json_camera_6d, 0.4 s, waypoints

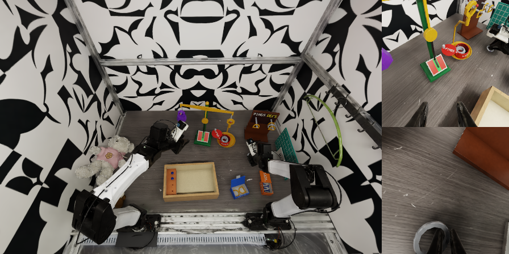R 377 171 977, 8 -2 100, 91 -40 -8, 8. L -31 60 801, 64 -13 75, 67 58 -47, 32. Camera 903, 0 -62 -78
{"right": {"position": [0.377, 0.171, 0.977], "rotation": [-0.402, -0.916, 0.015, 0.912, -0.402, -0.078], "gripper": 0.008}, "left": {"position": [-0.031, 0.060, 0.801], "rotation": [0.372, -0.807, -0.459, 0.670, 0.576, -0.468], "gripper": 0.032}}

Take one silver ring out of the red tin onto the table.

{"right": {"position": [0.374, 0.181, 0.986], "rotation": [-0.416, -0.909, -0.004, 0.908, -0.415, -0.061], "gripper": 0.000}, "left": {"position": [-0.031, 0.059, 0.801], "rotation": [0.371, -0.806, -0.460, 0.670, 0.576, -0.469], "gripper": 0.031}}
